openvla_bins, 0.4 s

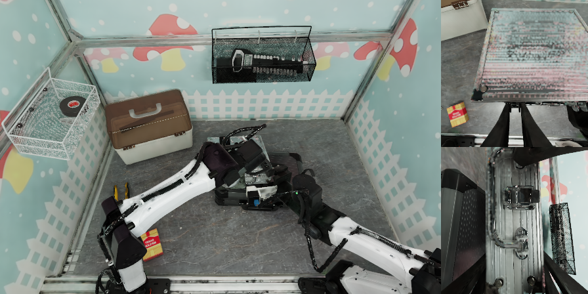R 139 84 803, -52 -47 71, 0 -83 -56, 65. L 15 97 760, -2 16 99, 100 -4 2, 14. Camera 883, -1 -62 -78

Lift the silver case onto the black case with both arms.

171 132 137 126 133 128 66 170 129 135 129 129 131 0
